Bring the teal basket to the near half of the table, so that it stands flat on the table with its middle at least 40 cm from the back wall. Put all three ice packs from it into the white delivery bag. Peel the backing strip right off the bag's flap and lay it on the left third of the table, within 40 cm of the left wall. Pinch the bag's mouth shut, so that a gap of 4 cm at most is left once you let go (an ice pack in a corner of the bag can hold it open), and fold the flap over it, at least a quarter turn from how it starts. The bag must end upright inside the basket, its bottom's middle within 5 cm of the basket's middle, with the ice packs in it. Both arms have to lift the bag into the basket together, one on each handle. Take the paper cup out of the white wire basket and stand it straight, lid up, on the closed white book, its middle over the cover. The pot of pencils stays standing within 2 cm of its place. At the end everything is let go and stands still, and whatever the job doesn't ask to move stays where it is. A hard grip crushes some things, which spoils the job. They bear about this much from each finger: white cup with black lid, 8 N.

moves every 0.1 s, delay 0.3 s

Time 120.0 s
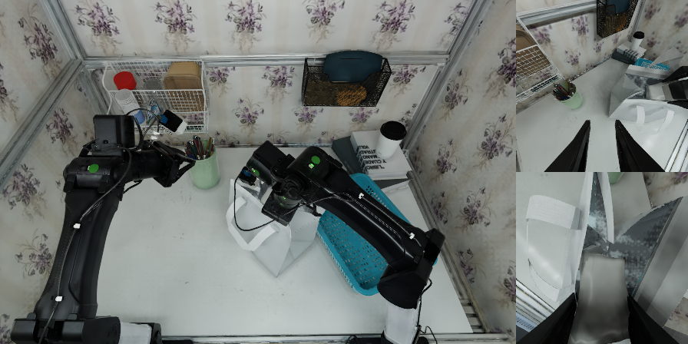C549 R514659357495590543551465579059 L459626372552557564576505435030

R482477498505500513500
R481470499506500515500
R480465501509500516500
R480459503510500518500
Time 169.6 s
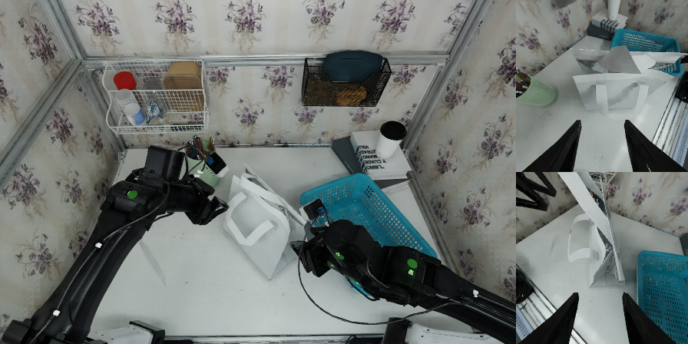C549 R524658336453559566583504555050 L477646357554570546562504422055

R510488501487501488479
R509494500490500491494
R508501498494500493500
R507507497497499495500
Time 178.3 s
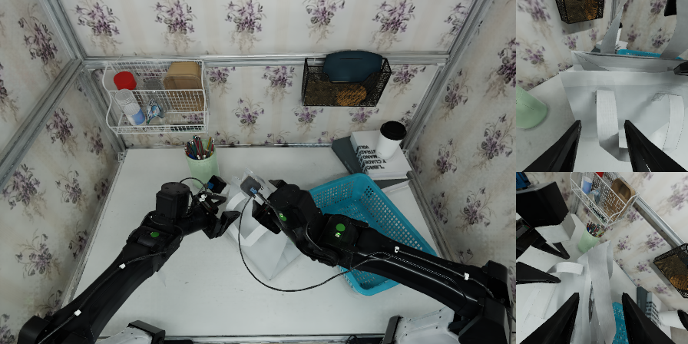C549 R502649361460538583567450555054 L482663362566545560565505424053

R496496506500499501488 L503505498500501500488
R497497505500500500488 L503504498500501500488
R497498503500500500488 L501504499500500500488
R499499501500500500488 L500502500500500500488
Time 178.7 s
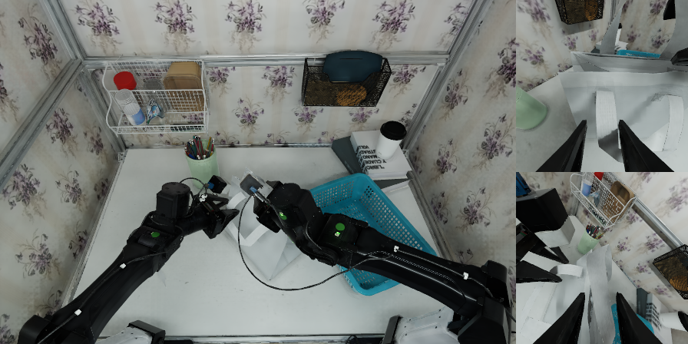C549 R501648362459537583567450555038 L483663362566545560565505424038

R500501501500500500488 L500500500500500500488
R500501500500500500488 L499499501500499500488
R500502500499500500489 L500499500501500500488
R500506498498500500491 L501498499501501500489
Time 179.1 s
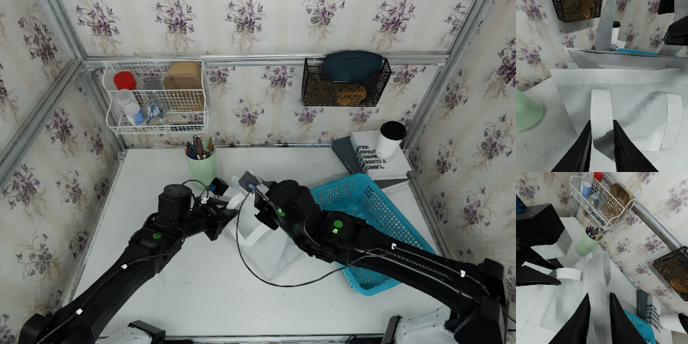C549 R500647363459537583567450555021 L483665362567545559565504424022

R499508497497499500492 L501498498501502500494
R499508497497499500495 L501498498501502500494
R499508497497499500495 L501498498502502500494
R499508498497499499504 L502498498501502500504
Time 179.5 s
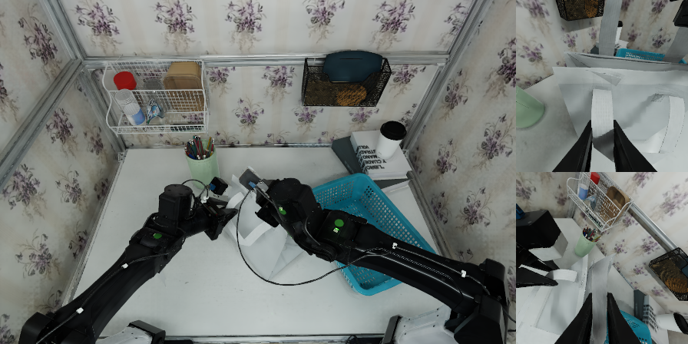C549 R501645364460535585568449553015 L483665362566546560566503425021

R499508498 L502498498
R499508498 L501498498
R499508498 L501498498
R499508498 L501498498
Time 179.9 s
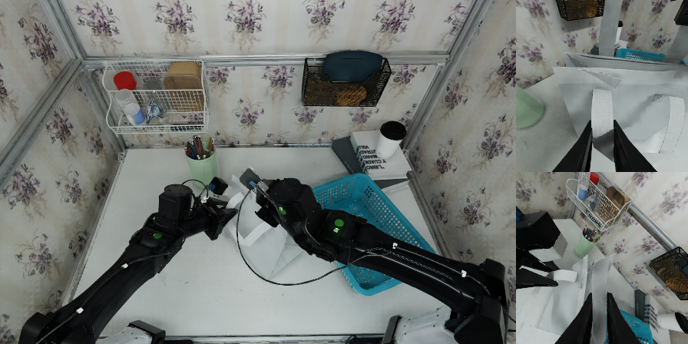C549 R501645364460534585568450553015 L483665362566546560566503425021

R499507498 L502498498
R499507498 L501498498
R499507498 L501498498
R499507498 L501498498
R500507498 L501498498
R500507498 L501498499
R499507498 L501498499
R499506499 L501498499
R499506499 L501498499
R500506499
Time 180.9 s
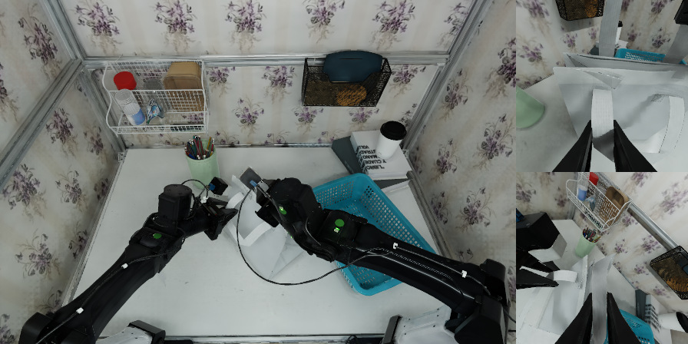C549 R501645364459534585569451553015 L483665362566546560566503425021

R499506499
R500506500
R500506499
R499506499
R499506499
R500506500
R499498500 L500491501
R498490499 L500482501
R496478499 L499470501
R496468500 L498460502
R494454500503499499500 L498447504504500498500
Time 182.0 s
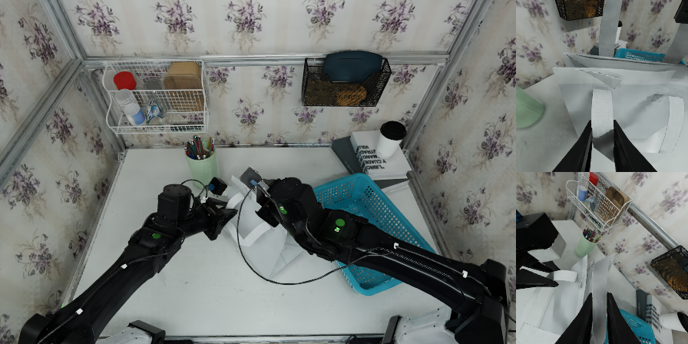C549 R501645364459536584569452554015 L483665362566546559565503424021

R494445499505499501500 L498440505506500497500
R493437498507499503500 L497438506507499496500
R493432497508499504500 L496440506506498496500
R492431497508499505500 L495443506504498497500
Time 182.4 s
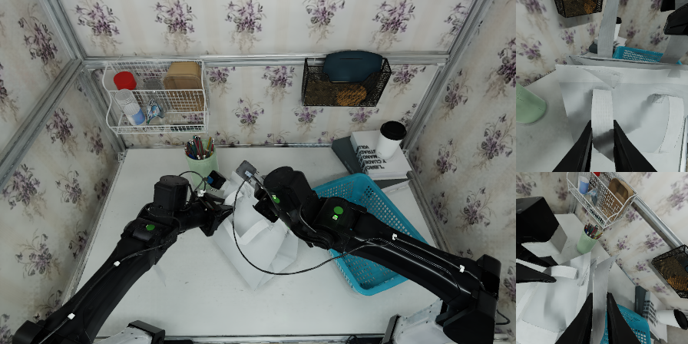C549 R500642364462543582567451556015 L481658361565551556564502424021

R491432497508499504500 L495445507503498497500
R492436498507499503500 L496445507503499497500
R492442498506500502500 L498447507503500497500
R494459497506500501500 L501461506503500497500
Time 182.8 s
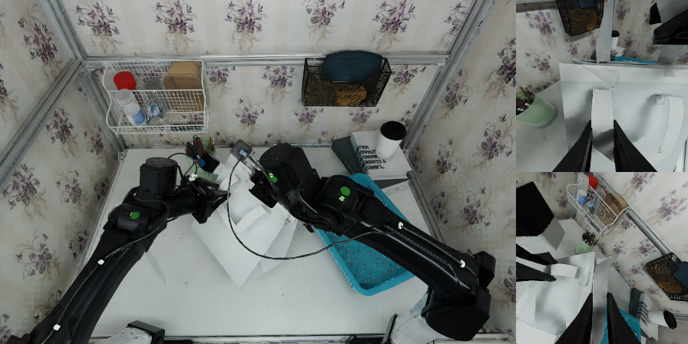C549 R498626364461542582567452557015 L479642361565549558565503424021

R497474496506500501500 L503475505503500497500
R498485496506500501500 L505487505502500497500
R497484497507500502500 L505489506502500497500
R497479497508499503500 L504488508503499496500
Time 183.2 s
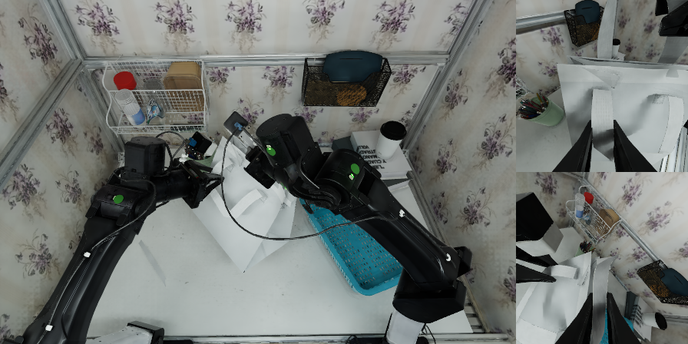C549 R496613365461541582567452556015 L477630361565548559565504424021

R498477498509499503500 L505486509504499496500
R498477498508499504500 L504485509505499496500
R498478499507499504500 L504485509505499496500
R498480499505499505500 L503486507505499497500
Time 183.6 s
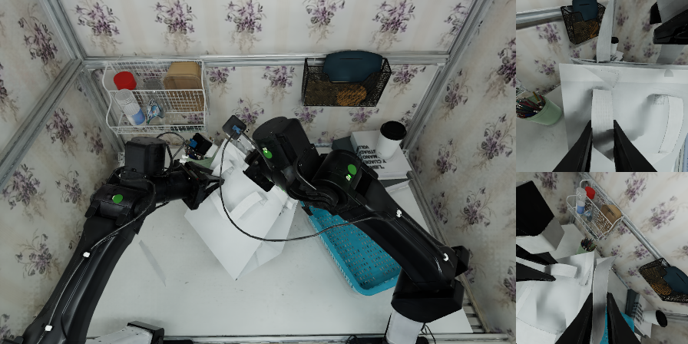C549 R496615364462543582567452557015 L477631361565550557565503424021

R499483498504499505500 L502488505504499497500
R498487497502499505500 L501492503503499498500
R497492497501499505500 L501497502
R496495497500499505500
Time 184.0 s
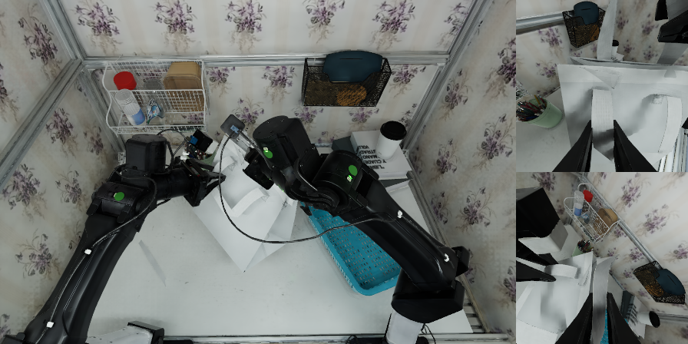C549 R496612365463540584566448554015 L478629362566547558565504424021

R496496497499499505500
R495497498499499504500
R495499498499499504500 L499502500
R495500498498499503500 L499502500
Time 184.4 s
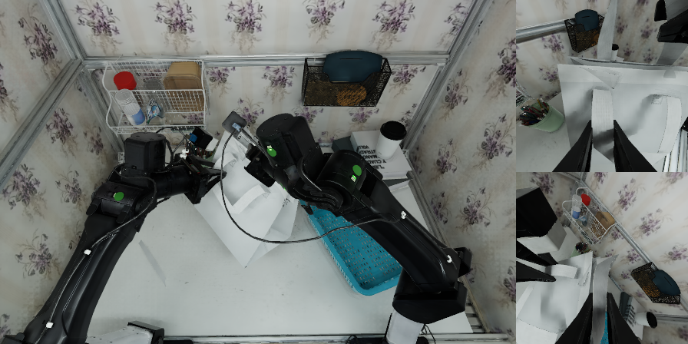C549 R497610365462537585566447553015 L478627363567545559565505424021

R495501498498499503500 L499502500
R496501498499499502500 L499502500
R496501498 L499502500
R496501498 L499502500
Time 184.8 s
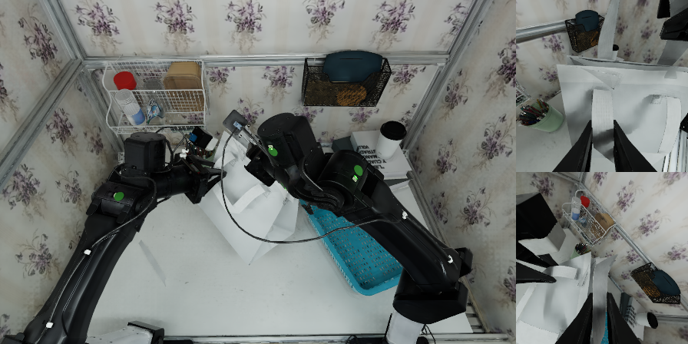C549 R497609365462537585567448552015 L478627363567545560565504424021

R496501499 L499502500
R496501499 L499502500
R496501499 L499502500
R496501499 L499502500
